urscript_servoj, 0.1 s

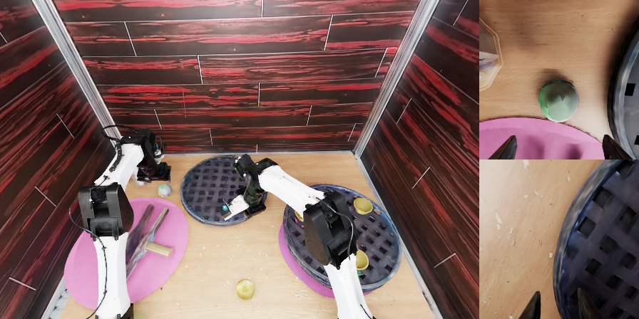R joints 33 126 109 -64 -12 -87, 365 -19 79, 1 25 -97, 86 50 14, 34. L joints 3 136 129 -71 1 2, 507 329 90, 21 0 -98, 0 -100 0, 76. Camera -75 -27 796, 70 3 -71, 2 -100 -3
servoj([0.5752, 2.1957, 1.8953, -1.1156, -0.2088, -1.5178]) # right
rq_move(162) # right
servoj([0.0504, 2.3757, 2.2455, -1.2310, 0.0227, 0.0402]) # left
rq_move(50) # left

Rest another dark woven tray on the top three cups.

servoj([0.5734, 2.2184, 1.8430, -1.0331, -0.2046, -1.5189]) # right
rq_move(165) # right
rq_move(48) # left
